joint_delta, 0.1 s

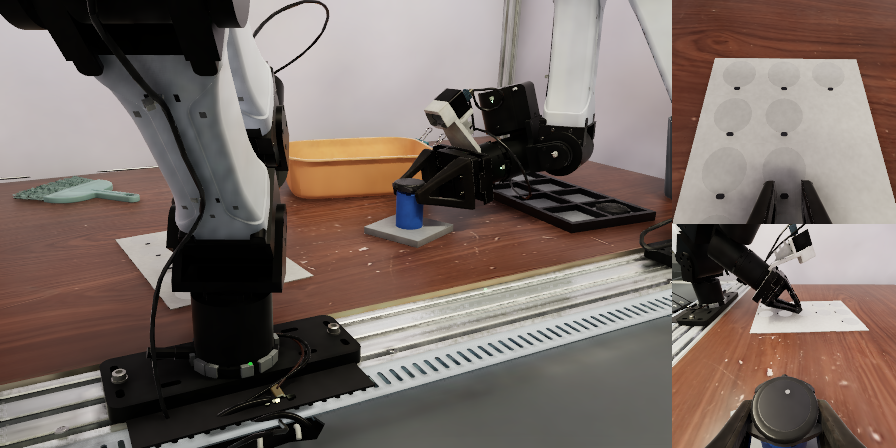R joints 31 118 27 75 -63 -13, 220 1 56, -8 98 -16, 100 7 -2, 41. L joints -25 43 3 -4 -23 -22, 224 265 23, 76 6 -65, 10 -99 3, 17. Camera -429 419 266, 86 -41 -32, -43 -90 0

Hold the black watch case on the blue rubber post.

R500500500500500500488 L495521498511490496501
